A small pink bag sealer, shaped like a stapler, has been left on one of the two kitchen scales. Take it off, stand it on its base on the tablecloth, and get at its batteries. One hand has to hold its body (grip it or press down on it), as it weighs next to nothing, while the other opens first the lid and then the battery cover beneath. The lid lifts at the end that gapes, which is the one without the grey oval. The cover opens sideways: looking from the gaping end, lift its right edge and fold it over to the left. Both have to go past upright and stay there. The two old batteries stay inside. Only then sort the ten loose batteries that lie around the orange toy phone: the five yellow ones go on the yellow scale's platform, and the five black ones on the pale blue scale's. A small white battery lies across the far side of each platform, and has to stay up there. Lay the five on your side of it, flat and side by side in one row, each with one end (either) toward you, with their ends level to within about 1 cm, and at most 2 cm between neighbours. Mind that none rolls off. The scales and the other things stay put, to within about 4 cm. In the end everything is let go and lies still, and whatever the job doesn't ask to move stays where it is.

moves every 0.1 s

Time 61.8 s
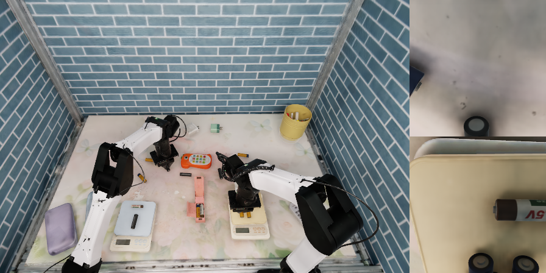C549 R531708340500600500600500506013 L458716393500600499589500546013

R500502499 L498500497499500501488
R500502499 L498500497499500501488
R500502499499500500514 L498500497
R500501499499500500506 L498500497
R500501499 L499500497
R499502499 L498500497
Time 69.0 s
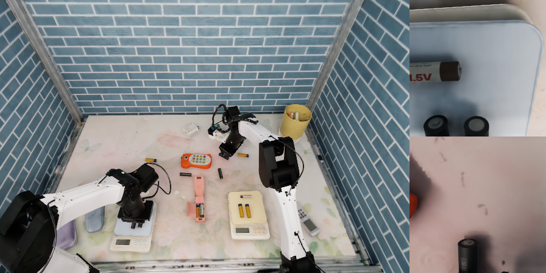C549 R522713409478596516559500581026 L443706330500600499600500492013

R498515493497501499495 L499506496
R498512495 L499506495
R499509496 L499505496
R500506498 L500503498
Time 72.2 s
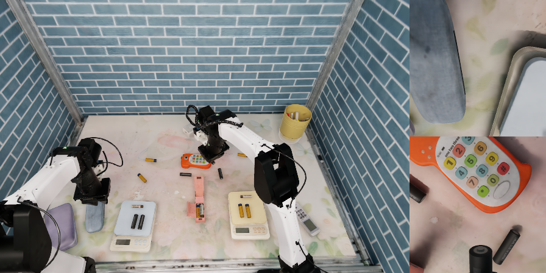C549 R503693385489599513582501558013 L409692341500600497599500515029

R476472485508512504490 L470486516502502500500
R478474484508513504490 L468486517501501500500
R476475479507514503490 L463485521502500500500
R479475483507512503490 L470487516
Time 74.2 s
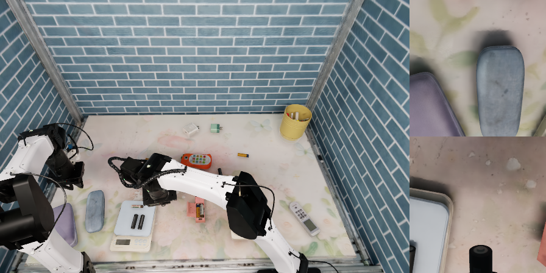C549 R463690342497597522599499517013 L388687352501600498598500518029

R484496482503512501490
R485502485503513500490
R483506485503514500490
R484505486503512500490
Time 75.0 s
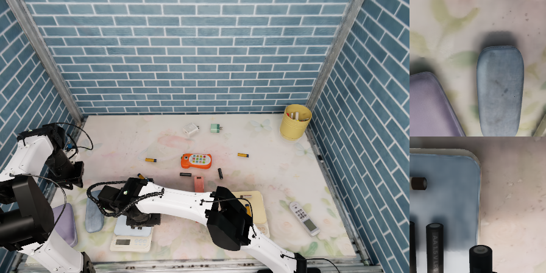C549 R452699329503598522600497499013 L388686352500600498598500518029

R493496502504506502490
R493495502504505502490
R493494502504504502490
R493493502504503502490
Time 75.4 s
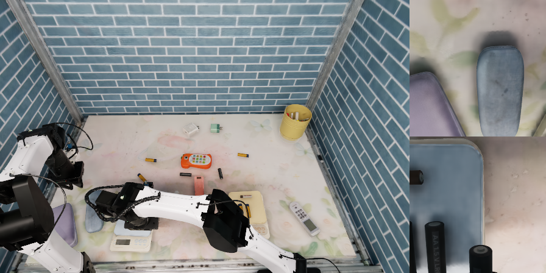C549 R451702327504597522600497495013 L388686352500600498598500518029

R493493503504503502490
R494492504504503502490
R496490506504502502490
R498489507504501502490
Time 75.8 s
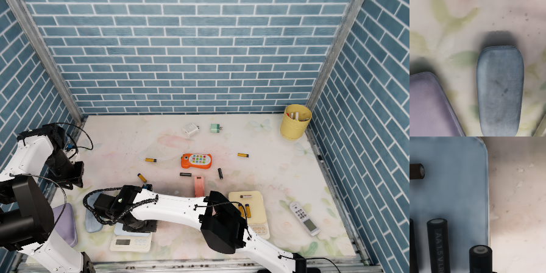C549 R450703326504597522600497493013 L388686352500600498598500518029

R498488507504501502490
R498488507504501501490
R499488507503501501490
R498489506503500501490
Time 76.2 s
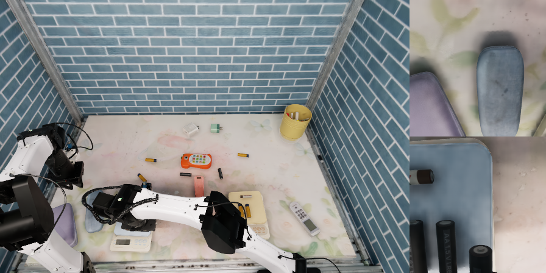C549 R449701327502597524600499493013 L388686352500600498598500518029

R501493504
R503497502
R502497501
R501498501
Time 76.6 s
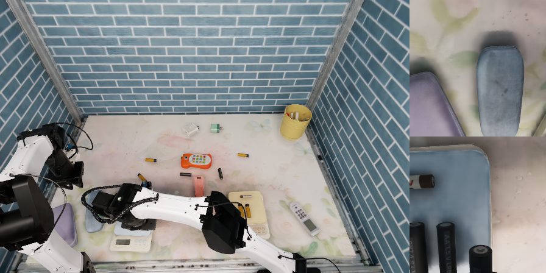C549 R450700327503597525600499493013 L388686352500600498598500518029

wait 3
R499505503
R499511506
R498518506
R499524504
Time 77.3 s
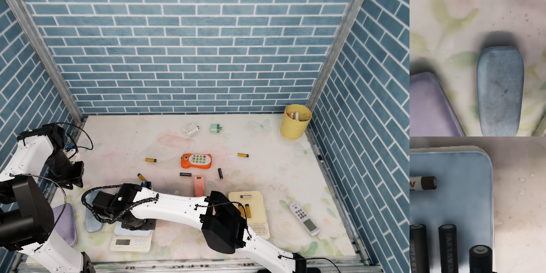C549 R449701328503597526600499493013 L388686353500600499598500519029

R501525503
R500522502
R499516501
R499512501
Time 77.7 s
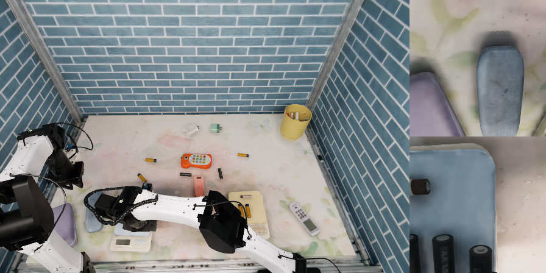C549 R449705328503597526600499493013 L388686352500600498598500519029

R501511501
R502511500
R503511500
R503509500
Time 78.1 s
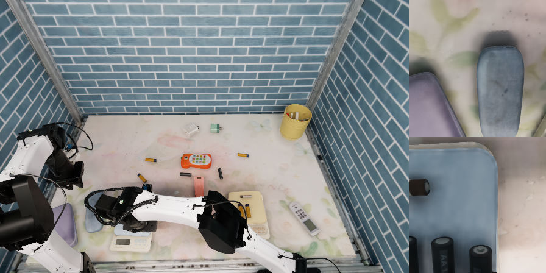C549 R449706328503597526600499493013 L388686352500600498598500519029

R502507501499499499514
R501504501499499500506
hold
hold
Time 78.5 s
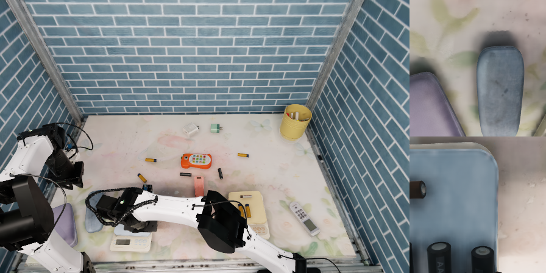C549 R449707329503597526600499494019 L388686352500600498598500519029

hold
hold
hold
R501488499 L511503504500506500493
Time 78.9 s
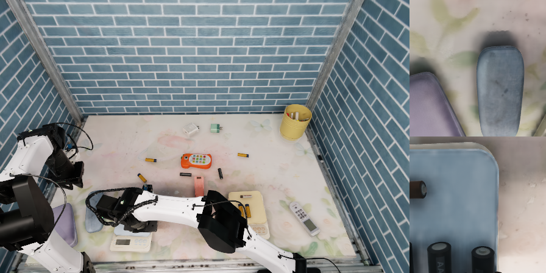C549 R449707329502597526600499494019 L388686352500600498598500519029

R501475499 L523505508500513500492
R503462492500495500500 L532506511500518500495
R503451485500489501500 L536507512500521500500
R506453481500487500500 L529507510500518499500
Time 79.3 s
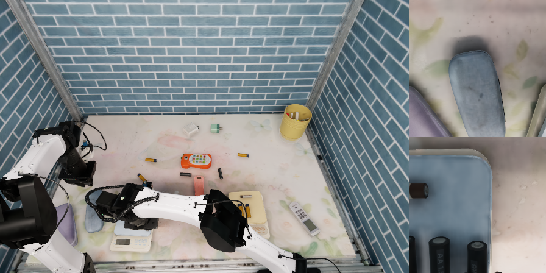C549 R450704329503597525600497496019 L396687355500600499600500505022

R514452494501485502500 L526508510500518499500
R522455506501484503500 L526509510499518499500
R528461515501484503500 L528511511498519500500
R526468525501484505500 L529512511498519500500
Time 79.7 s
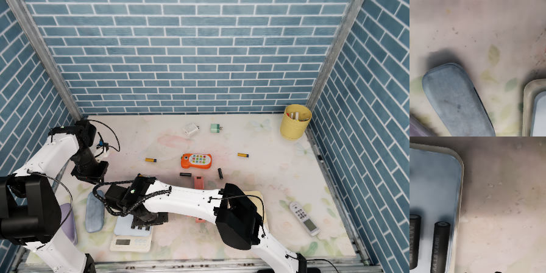C549 R460696330503597523599494511019 L406689358500600499599500485022

R524474529502484506500 L529510512499519500500
R523478527502482506500 L528508514500519500500
R510478517502485506500 L520505512500514500500
R508477517503484507511 L520504513501514500500
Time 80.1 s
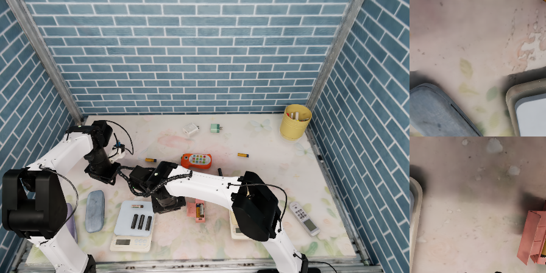C549 R470695340501598522597494523021 L414691360500600498595500469022

R511478520503484507511 L522504514501515500500
R521479523502483506507 L528506515501518499500
R512477519503487507500 L521505513500514499500
R512477521503486507500 L521505512500514500500
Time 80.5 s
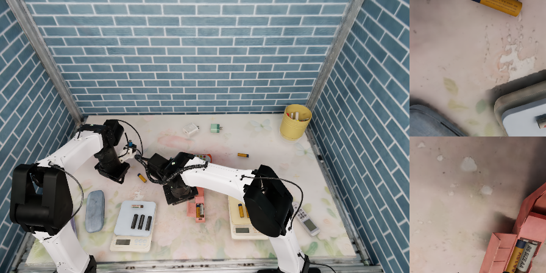C549 R478695346498598520595495532029 L420693362499600498590500456022

R513478522503484507500 L523505513500515500500
R519480524503482506500 L529506515500518500500
R512479519503486506500 L522505512500514500500
R512478520504485506500 L521506512500514500500
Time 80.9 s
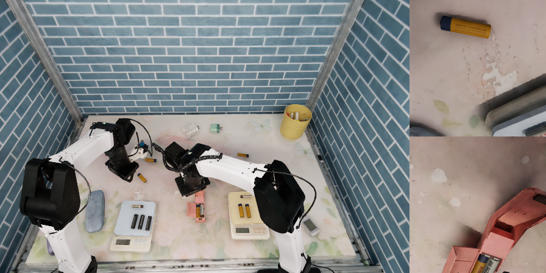C549 R487695354495598519590496542029 L428694365499600498583500444022

R513479521504484506500 L523505512500515500500
R519480524503482506500 L529506514500518500500
R513479520504486506500 L522506510500515500500
R513478521504485506500 L521506509500515500500
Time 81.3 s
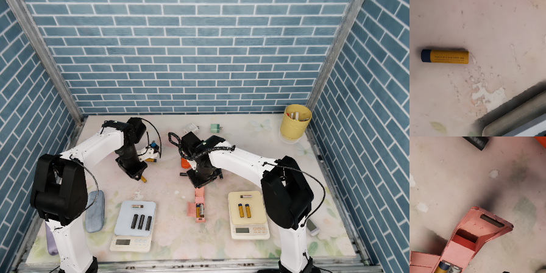C549 R496695362492598517585497552029 L435695367499600499574500433022

R513479520504484506500 L523507510500516500500
R518479524504482506500 L529508513500518500500
R513479519504486505500 L524507510499514500500
R513479520504485505500 L523507510499515500500
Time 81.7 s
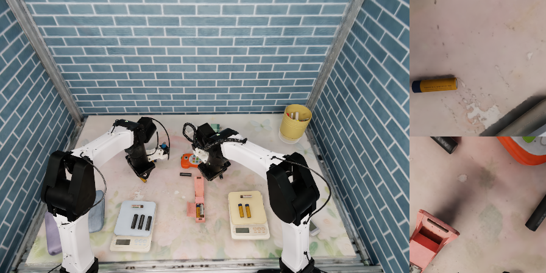C549 R504695369489598516579499561029 L442697370499600500564500423022

R513479521504483505500 L523506511499516500500
R518479526504481505500 L529507511499518500500
R512479522504486505500 L522507506498515500500
R512482522503485504500 L521508504497515501500
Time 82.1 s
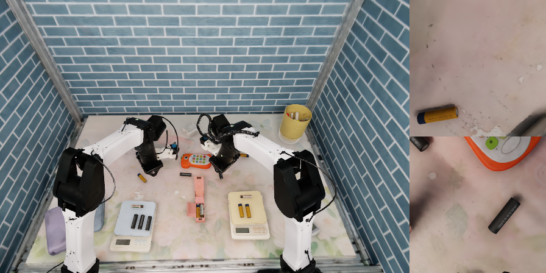C549 R513692377485598516571499571029 L449698374500600501552501414022

R513486522502483504500 L522508505497516501500
R517488526501481504500 L528509508498518501500
R513488520501486503500 L522509503497515501500
R513487519501485503500 L521509502497515501500
